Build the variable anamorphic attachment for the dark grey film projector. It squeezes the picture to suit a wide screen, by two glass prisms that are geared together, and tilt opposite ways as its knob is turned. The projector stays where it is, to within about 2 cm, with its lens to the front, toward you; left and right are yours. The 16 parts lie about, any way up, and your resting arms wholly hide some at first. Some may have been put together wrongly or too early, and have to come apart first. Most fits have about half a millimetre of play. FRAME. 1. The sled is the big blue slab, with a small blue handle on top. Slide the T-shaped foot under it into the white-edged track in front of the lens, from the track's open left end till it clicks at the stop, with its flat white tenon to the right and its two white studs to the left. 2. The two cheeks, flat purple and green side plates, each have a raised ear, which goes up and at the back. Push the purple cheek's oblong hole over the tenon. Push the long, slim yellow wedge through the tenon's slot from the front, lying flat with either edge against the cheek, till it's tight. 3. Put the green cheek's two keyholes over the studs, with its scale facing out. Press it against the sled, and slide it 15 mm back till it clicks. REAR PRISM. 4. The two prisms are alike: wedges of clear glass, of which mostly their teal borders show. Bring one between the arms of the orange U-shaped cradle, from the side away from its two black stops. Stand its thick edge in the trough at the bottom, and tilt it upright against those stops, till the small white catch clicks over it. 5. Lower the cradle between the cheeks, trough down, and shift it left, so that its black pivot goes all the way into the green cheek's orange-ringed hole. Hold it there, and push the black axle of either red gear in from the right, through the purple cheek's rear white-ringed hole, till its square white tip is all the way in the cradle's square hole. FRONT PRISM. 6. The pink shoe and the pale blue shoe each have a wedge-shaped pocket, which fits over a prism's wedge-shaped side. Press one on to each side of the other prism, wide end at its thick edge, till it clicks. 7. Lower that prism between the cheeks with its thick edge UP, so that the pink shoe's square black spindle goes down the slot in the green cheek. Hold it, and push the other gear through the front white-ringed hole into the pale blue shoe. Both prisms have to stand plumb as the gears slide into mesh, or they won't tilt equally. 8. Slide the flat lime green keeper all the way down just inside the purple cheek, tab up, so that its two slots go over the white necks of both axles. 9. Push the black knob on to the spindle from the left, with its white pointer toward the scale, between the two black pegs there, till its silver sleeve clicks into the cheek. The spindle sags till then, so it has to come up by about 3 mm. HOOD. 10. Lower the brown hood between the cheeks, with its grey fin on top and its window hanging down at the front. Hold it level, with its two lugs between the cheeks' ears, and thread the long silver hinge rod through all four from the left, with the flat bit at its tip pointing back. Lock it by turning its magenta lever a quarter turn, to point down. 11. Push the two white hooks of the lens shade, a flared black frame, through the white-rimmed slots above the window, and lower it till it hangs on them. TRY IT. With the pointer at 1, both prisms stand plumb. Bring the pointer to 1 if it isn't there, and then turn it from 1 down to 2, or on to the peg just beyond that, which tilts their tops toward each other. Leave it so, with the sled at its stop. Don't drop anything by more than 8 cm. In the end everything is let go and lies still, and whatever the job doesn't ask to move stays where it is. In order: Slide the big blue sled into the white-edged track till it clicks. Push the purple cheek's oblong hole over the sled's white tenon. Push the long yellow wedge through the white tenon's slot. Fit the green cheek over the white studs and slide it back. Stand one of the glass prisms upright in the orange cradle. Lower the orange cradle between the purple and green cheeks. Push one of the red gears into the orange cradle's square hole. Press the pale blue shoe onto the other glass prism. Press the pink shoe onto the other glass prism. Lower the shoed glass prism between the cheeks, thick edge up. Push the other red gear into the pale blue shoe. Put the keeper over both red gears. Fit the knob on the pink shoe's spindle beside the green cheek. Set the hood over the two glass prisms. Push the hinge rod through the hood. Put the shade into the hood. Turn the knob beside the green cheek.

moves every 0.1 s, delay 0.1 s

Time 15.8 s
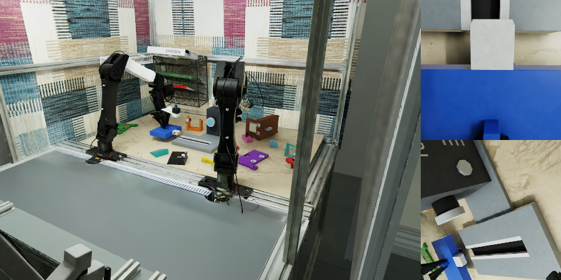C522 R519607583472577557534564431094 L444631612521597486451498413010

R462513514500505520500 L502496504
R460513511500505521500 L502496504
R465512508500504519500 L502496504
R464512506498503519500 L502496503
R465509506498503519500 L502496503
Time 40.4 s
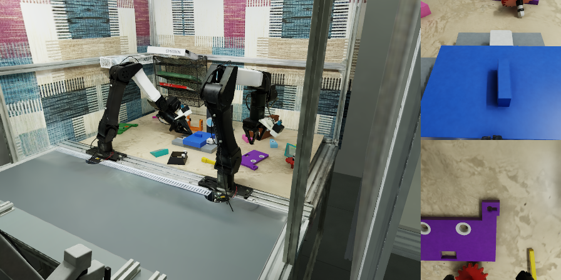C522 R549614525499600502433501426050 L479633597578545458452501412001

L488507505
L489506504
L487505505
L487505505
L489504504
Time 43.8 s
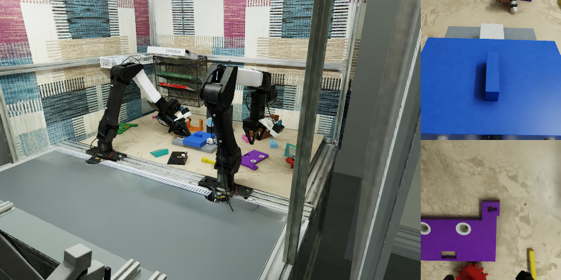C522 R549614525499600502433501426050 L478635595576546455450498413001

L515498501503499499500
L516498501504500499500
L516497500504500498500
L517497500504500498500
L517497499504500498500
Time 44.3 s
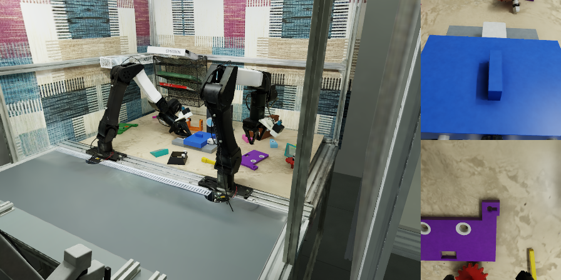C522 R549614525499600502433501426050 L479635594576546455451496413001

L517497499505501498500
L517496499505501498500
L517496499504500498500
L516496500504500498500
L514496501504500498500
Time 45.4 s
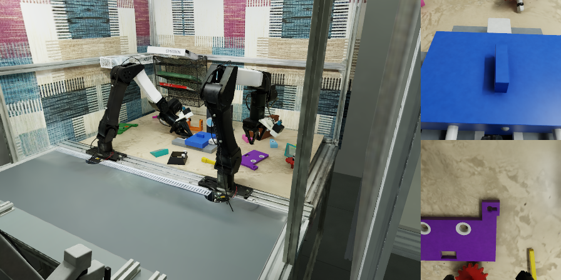C522 R549614525499600502433501426050 L479636596577547457452498412001

L489497505
L493496502
L494495502501500498500
L495495502
L494494504
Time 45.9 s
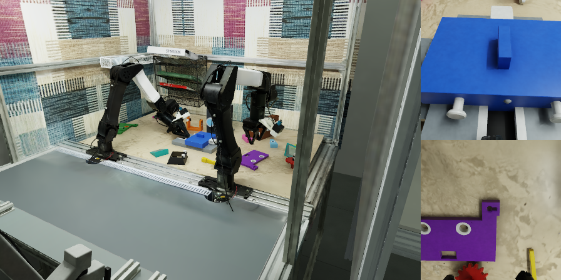C522 R549614525499600502433501426050 L475637598577547458453498412001

L494493506502500498500
L495493504
L498492502
L500492501502500498500
L502492501502500498500
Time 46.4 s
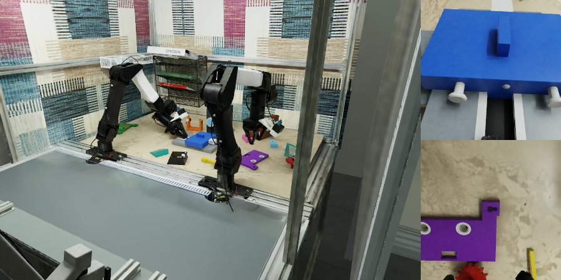C522 R549614525499600502433501426050 L473637600577547458453498412001

L502492501502500498500
L502491501503500498500
L502491502503500498500
L502493501
L501498501
hold
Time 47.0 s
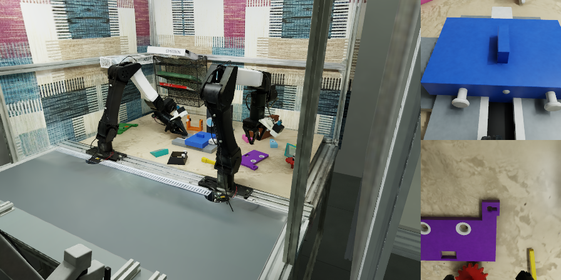C522 R549614525499600502433501426050 L473635600578547459453500412001

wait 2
R501515502
R503529503
R504540504
R504544504
R505542505
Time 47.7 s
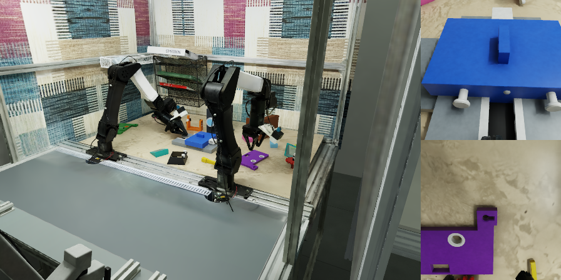C522 R549622525498600500433498426050 L473635600578547459453501412001

R505539505502500498500
R505529506502500497500
R506524506502500497500
R505520504502499497500
R503520502
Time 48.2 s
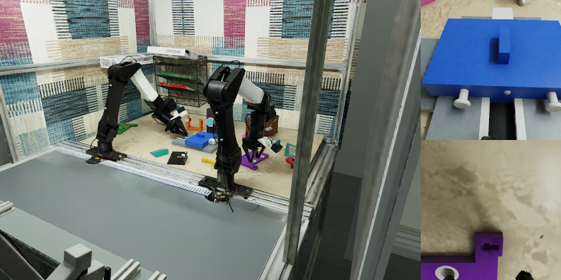C522 R549635525498600501433499426050 L473635600578547459453501412001

R501518501
R501516500
R501514500
R501510499
R500510499
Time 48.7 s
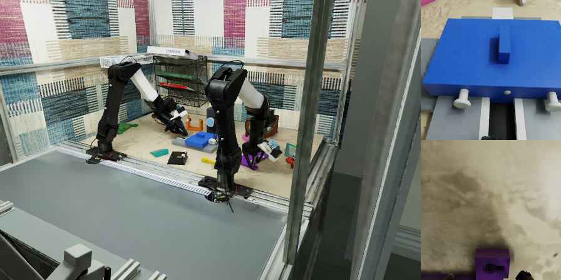C522 R550640526499600502433501426050 L473635600578547459453501412001

R500510498
R499513497
R499510497
R499507498
R500504498
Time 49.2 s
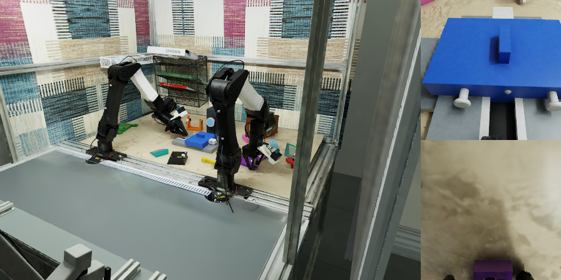C522 R550643526499600502433501426050 L473635600578547459453501412001

R499504498
R499504497
R499504497
R499504497
R499502497499500500462
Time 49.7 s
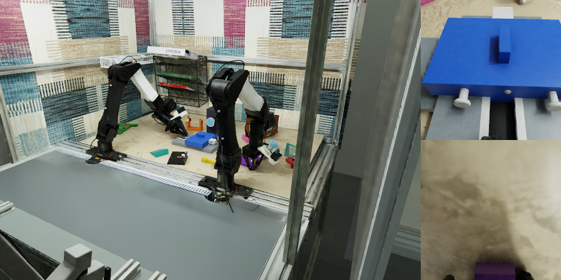C522 R550643526500600502433501426050 L473635600578547459453501412001

R500501498500500500462
R501500499500500500480
R501500500500500500487
R500500500500500500486
R500500500500500500486
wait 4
R500485501501499500490 L500499500
R501470502501498500490
R501464503502497500490 L500498500
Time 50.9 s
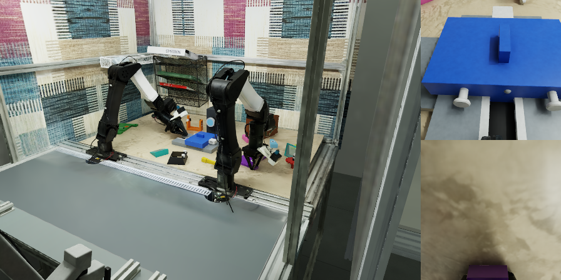C522 R549643525499600501433500426026 L473635600578547459453501412001

R502457510508492499490
R501458514512487499490
R498462517515483499490
R498466521517480499490
R498470524518479498490
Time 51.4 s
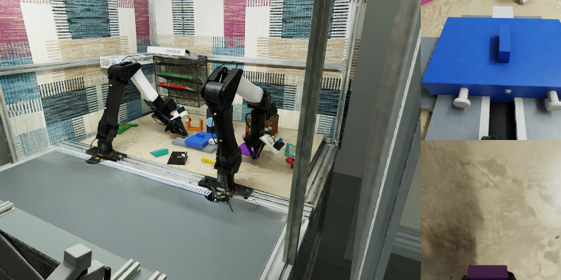C522 R551631529501599510443509419026 L473635600578547459453501412001

R499473527519478497490
R500474531520477495490
R502474535521477494490
R504474538522477492490
R505473540523477491490
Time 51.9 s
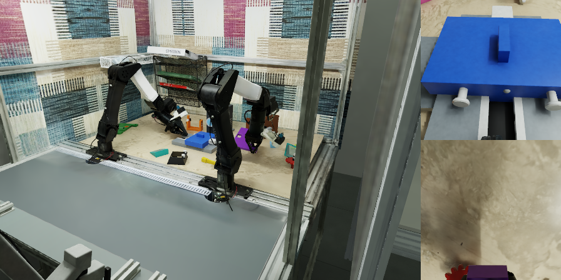C522 R549627534497597524465521409026 L473635600578547459453500412001

R505473541524477489490
R505472542525477488490
R504472542525477488490
R501474541524477488490 L501498501
R498476540523477488490
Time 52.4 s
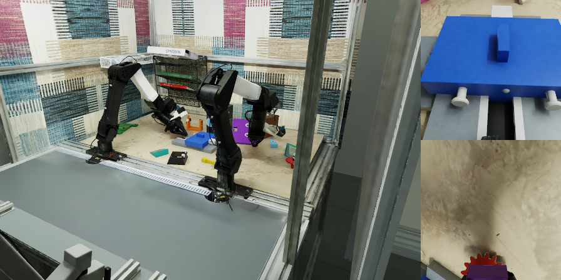C522 R551623544498591542490541409026 L473635600578547459453500412001

R497477539523476488490
R496475538524476487490
R496474538524477487490
R494473537524477486490
R493471536524477486490
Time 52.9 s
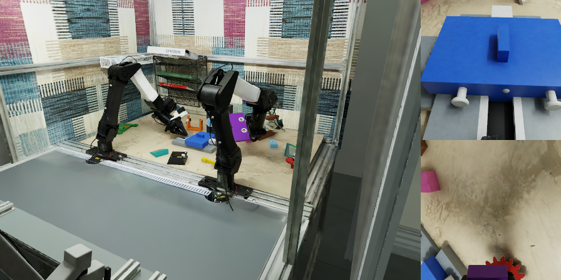C522 R550620554496583556517556419026 L473635600578547459453500412001

R493469535524477485490
R492468534525477485490
R491467533525477484490
R490467532525477484490
R489466530524478484490 L501484501499499502500
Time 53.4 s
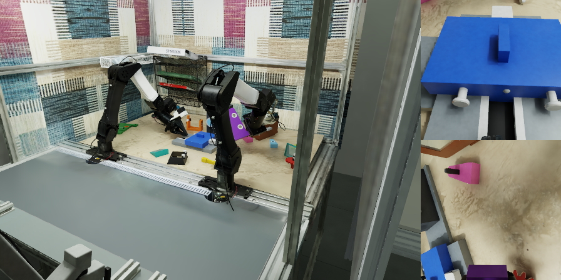C522 R548617562492572569543565437026 L473635600578547459453500412001

R488465528524479484490 L501470501498498504500
R490468523521482487490 L501467501498498504500
R490469521520483488490 L504465497496497508500
R490469520519484488490 L507471490493496514500
R488470519519484488490 L509472485491495517500
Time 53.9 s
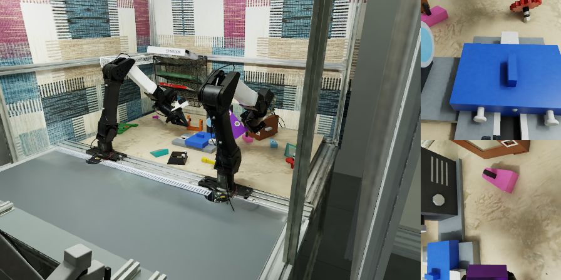C522 R546612568488562578562566457026 L475622602578549461455502411001

R487470518519484488490 L509469482491494519500
R487470517520483488490 L506468482491492520500
R487469517520484488490 L505470482491491520500
R485468517520483487490 L505472481491489521531
R484468516521482486490 L506474479491488523531
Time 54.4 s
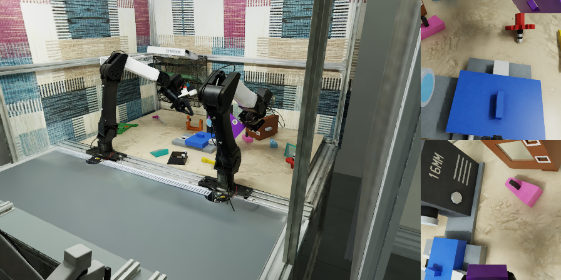C522 R543609572484554583574562474026 L482606597571559462460490409009

R485469514519484487490 L504480482492488521515
R484469513520483486490 L507482482493486522500
R482468513521482485490 L510486483493484524500
R485470511519485488490 L508493488495487520500
R484469510520484487490 L511498487495485520500
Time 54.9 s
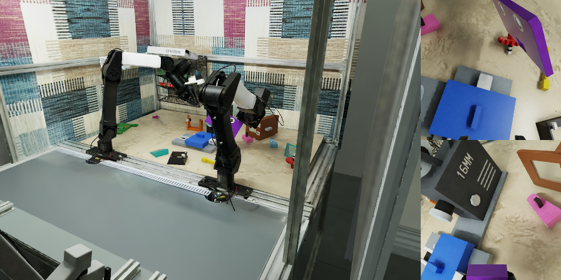C522 R540605575478545587584553494026 L488591589564569467473480406032

R482468510521483485490 L512505485495482524500
R479467509523481483490 L516499481496478524500
R477467508524480482490 L518493475498477523500
R477466506525480482490 L512498475499474522500
R477466505525480481490 L511504478501472521500
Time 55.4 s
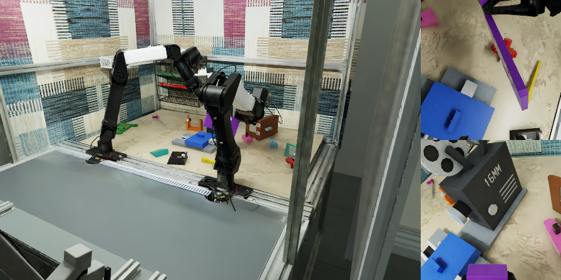C522 R535601577470534589591539515026 L496581579556579476493476403032

R477467504524481481490 L510518482501471520500
R478469503523483483490 L511526486502472517500
R480473501520485485490 L510528493503475514500
R485477500516488490490 L511526497503478510500
R489479500512491493490 L512522500504482507500
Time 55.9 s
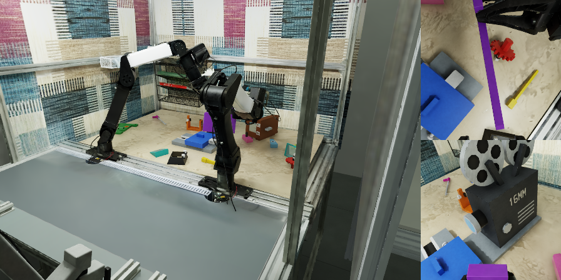C522 R530595578462524589592518535026 L500582568547588490521478405032

R491481500510493496490 L512520500503485505500
R492484500508494497490 L512518500503487503500
R492485500507494498490 L512518500503489503500
R492485500507494498490 L512518499503490502500
R493487500506495498490 L514518499503491502500
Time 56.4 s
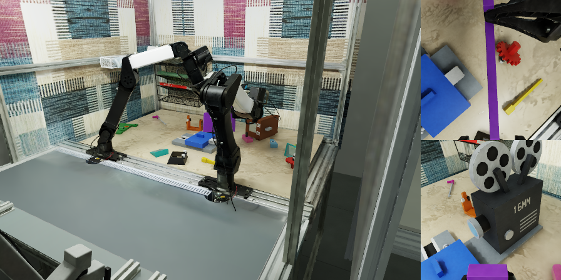C522 R529593578459520589591513539026 L501584566545589498535481408032

R495490501504497499490 L515519499503492502500
R498493501 L514518500503493502500
R500496501 L512515502503495501500
R501497501 L511512503502496500500
R501498501 L510510504502497500500
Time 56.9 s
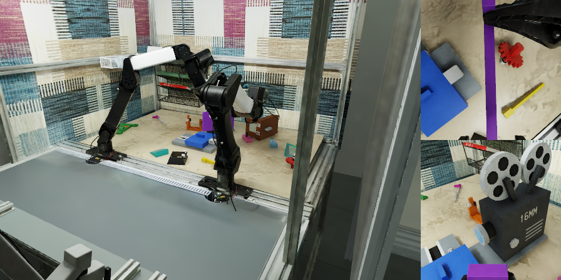C522 R527591578456517588590510543026 L503586565543590502540483410032

R501498501 L510510503502497500500
R501498501 L509510503502497501500
R502498501 L508510503
R501498501 L506508501
R501498501 L503503500
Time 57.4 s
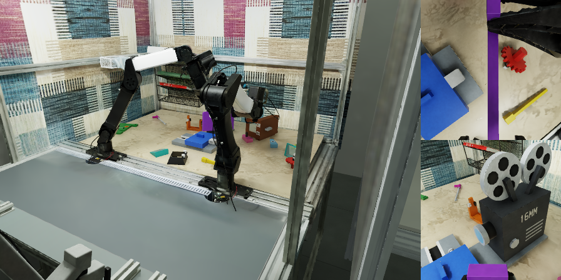C522 R527591578456517588590510543026 L505589566542590504542484411032

R501498500
R502499500
hold
hold
hold
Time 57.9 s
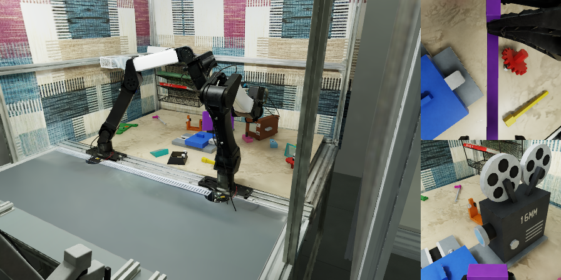C522 R527591578456517588590510543026 L505589566543590505543485411032

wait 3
L503508500
L506514501
L508518501
L508520501501500500500
L508518502
L507514502
L507510502
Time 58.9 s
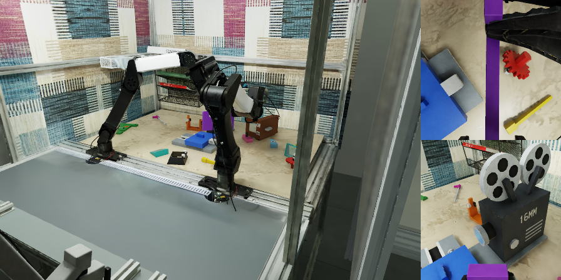C522 R527591578456517588590510543026 L508594566543590505543485411032

L506511503
L504513503
L503513503
L502510503
L501508503
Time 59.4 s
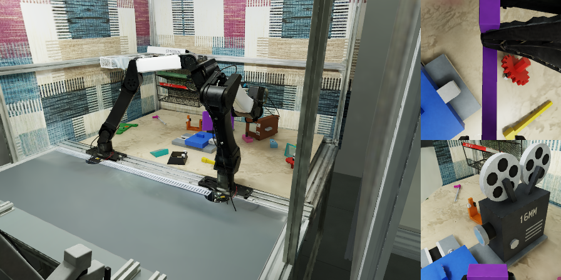C522 R527591578456517588590510543026 L510596566544590505543484411032

L500507503
L499507503
L499507503
L498507503
L498505503500500502468
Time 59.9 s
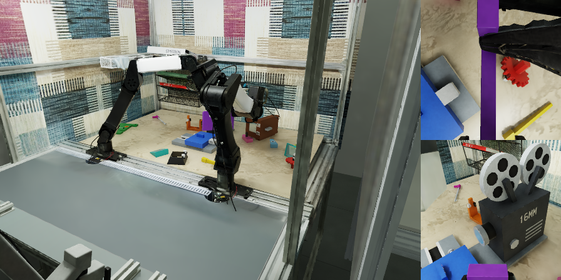C522 R527591578456517588590510543026 L510597566544590505543484411032

L499503502500500501468
L500501501500500501488
L500500499500501500491
L500500499500501500491
L500500499500501500491
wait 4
R500500500500500500516
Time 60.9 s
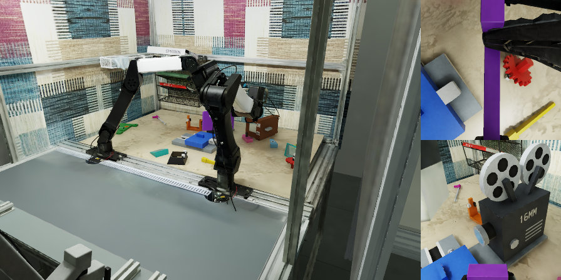C522 R527591578456517588590510543026 L510598566543590506543485411010

R499499500500500500516
R504498493500500500513
R508499485
R513499473 L500498500
R512501465
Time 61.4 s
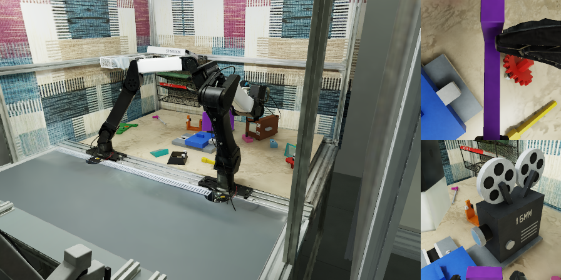C522 R530588576458516590591509541041 L510598566543590505541486410010

R505510473492498507500
R497520484487497514500
R493528493482498519500
R495529495480500521500
R497529495479502523500
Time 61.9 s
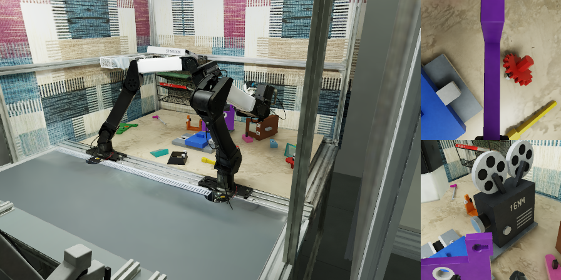C522 R534589568460520589591518537041 L510598566543590505541486410010

R498529495479504523500
R498530495478505523500
R498530495477505523500
R498530494477506523500
R497529493477506523500
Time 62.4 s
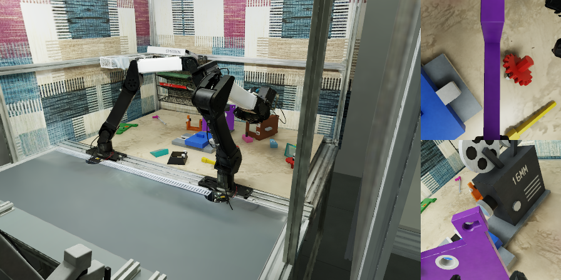C522 R534596567458529586585546526041 L510598566543590505542485410010

R496530491477507523500 L502505502501493502491
R496529490477507522500 L505512504503486503491
R495528489477507522500 L508518507505479504491
R494527488476506522500 L508523509506476505491
R493526488476506522500 L506523509507475505491
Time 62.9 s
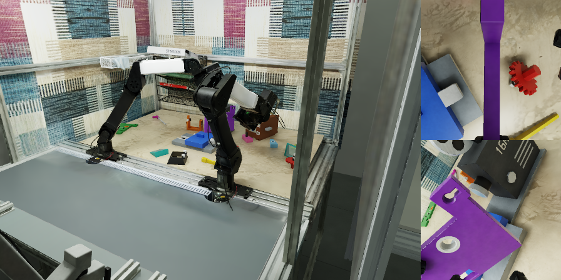C522 R533603564457539581573568506041 L512602568540591512553487416010

R492526486476507522500 L504521511509474504491
R490526485476507521500 L503518512510474502491
R490525484475507521500 L502518513511474502491
R490523483475507521500 L500523513512474501491
R489522482475507521500 L499526514513474500491
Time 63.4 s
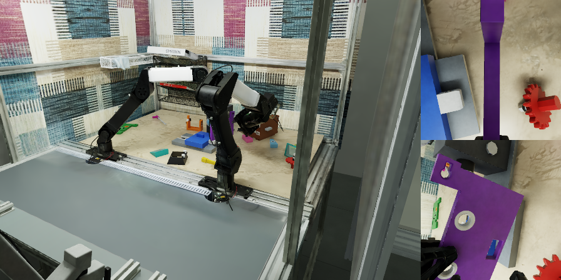C522 R531608561454549574556580482041 L515610570532590529576494435010

R500519485479507510500 L494527513511481501491
R512515488482507499500 L492526513509488501491
R523511490484507489500 L493518510506493501491
R528509490485507484500 L498504508505496499491
R530510487484506482500 L503488507505497496491
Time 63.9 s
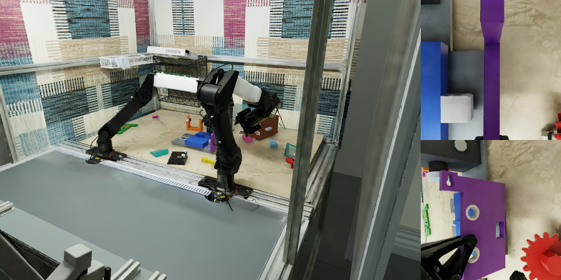C522 R535610558461562568553576462041 L513623572522589540586502449010

R530509484484506482500 L503486507505498496491
R532506482484505481500 L500487507504499497491
R531505480483505481500 L500487506504499498491
R531503478483505480500 L499488505504499499491
R531501476482505481500 L498489504
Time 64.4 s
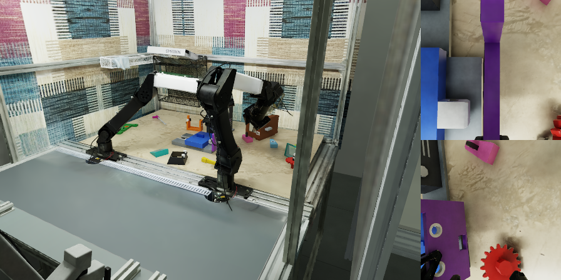C522 R549608556486577562566554448041 L514622573524587542587501450010

R531499473482505481500 L498491502
R531496472482505481500 L498494500
R529495471482505482500 L498495499
R525495472483505484500 L499496499
R520496474484504487500 L499498499
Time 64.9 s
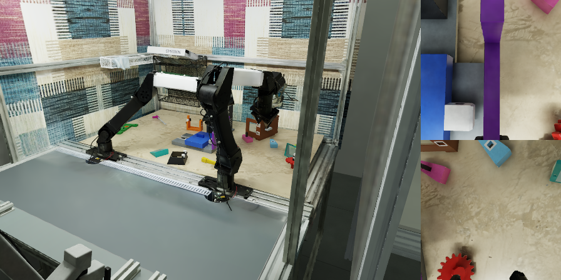C522 R561603549511586549572527436041 L514620574524586545587502451010

R515497476486503490500
R512499479488502492500
R509500481489502494500 L500502499
R507501484491501495500 L500502499
R506500486492501496500 L500502499
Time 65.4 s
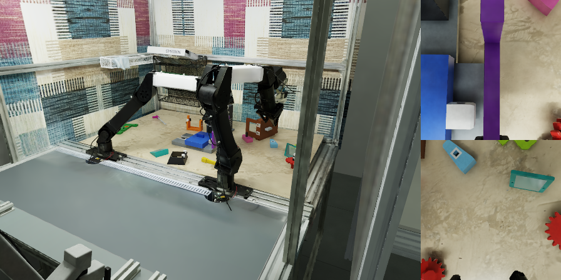C522 R568599544525589539571511431041 L514619574524586545587502451010

R505500487493501496500 L500502499
R505500487493501496500 L500502499
R504500488493501497500 L500502499
R503501490494500498500 L500502499
R501503492495500499500 L500502499
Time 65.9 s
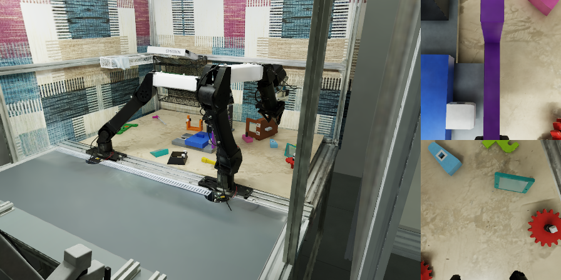C522 R570597541531589535570504429041 L514619574524586545587502451010

R500505493495499500500 L500502499
R499506494495499501500
R499506494496499501500
R499506495496499501500
R499506496497499501500
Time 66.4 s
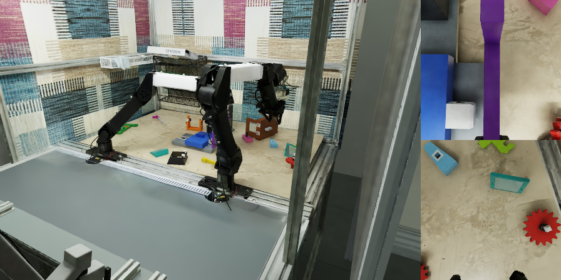C522 R570597541532589533570502429041 L514619574524586545587502451010

R499505497
R499504498
R499504499
R499504499
R500503500
